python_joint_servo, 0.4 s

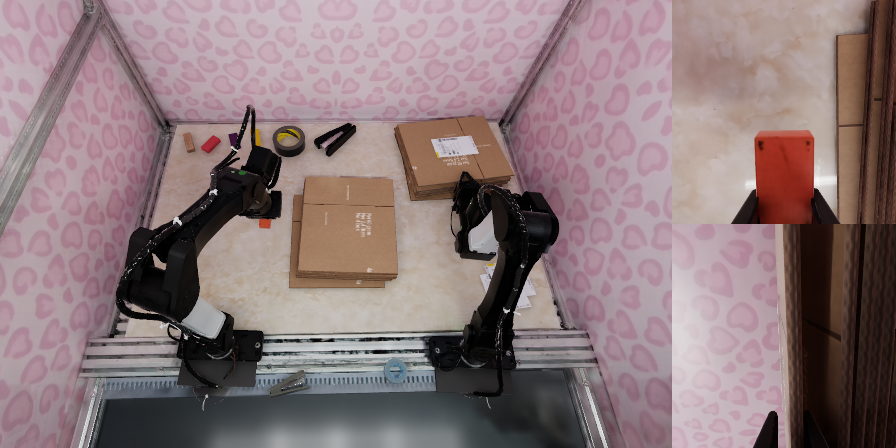R joints -4 124 37 80 1 90, 483 -337 68, 99 -7 -12, -12 1 -99, 15. L joints -18 88 63 -47 -6 -16, 325 219 110, 32 1 -95, 0 -100 -1, 29. Camera -158 34 941, 48 0 -88, 3 -100 1
right.servo_j([-0.075, 2.164, 0.647, 1.402, 0.009, 1.577])
right.gripper.move(0.015)
left.servo_j([-0.308, 1.530, 1.108, -0.818, -0.098, -0.280])
left.gripper.move(0.029)

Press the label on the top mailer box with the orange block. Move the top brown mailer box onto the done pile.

right.servo_j([-0.063, 2.022, 0.659, 1.048, 0.015, 1.578])
right.gripper.move(0.028)
left.gripper.move(0.012)
